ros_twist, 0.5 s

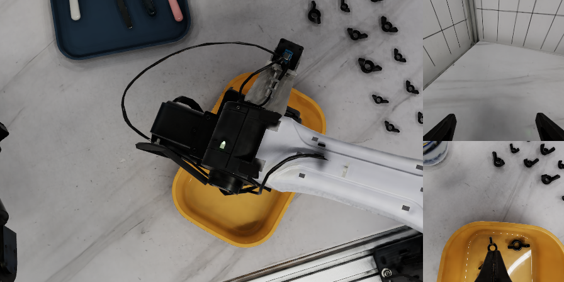R 284 -105 89, 43 -40 -81, -67 -74 1, 3. L 395 349 99, 89 33 -32, 35 -94 3, 91. Camera 156 8 772, 14 -3 -99, -29 -96 -1

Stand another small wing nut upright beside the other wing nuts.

right_twist: {linear: {x: 0.000, y: 0.001, z: 0.000}, angular: {x: 0.00, y: 0.00, z: 0.00}}
right_gripper: {position: 0.000}
left_twist: {linear: {x: 0.000, y: 0.000, z: 0.000}, angular: {x: 0.00, y: 0.00, z: 0.00}}
left_gripper: {position: 0.092}
